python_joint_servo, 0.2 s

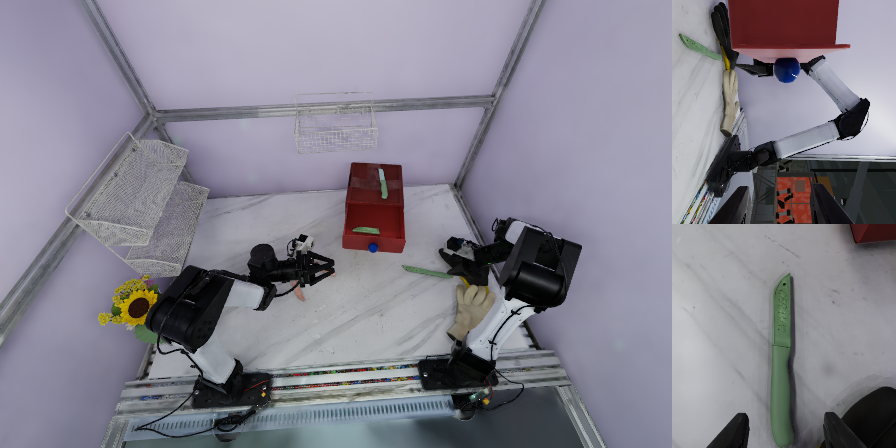R joints -33 109 70 -63 -38 -111, 300 -373 67, 20 61 -77, 96 -29 1, 44. L joints -23 98 30 66 66 -89, 259 25 182, 2 -100 -1, 2 -1 100, 35. Camera -126 19 847, 63 -3 -78, -7 -100 -2
right.servo_j([-0.576, 1.897, 1.220, -1.108, -0.665, -1.931])
right.gripper.move(0.044)
left.servo_j([-0.393, 1.717, 0.529, 1.149, 1.146, -1.555])
left.gripper.move(0.035)

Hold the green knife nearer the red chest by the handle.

right.servo_j([-0.578, 1.896, 1.219, -1.128, -0.665, -1.934])
right.gripper.move(0.045)
left.gripper.move(0.036)
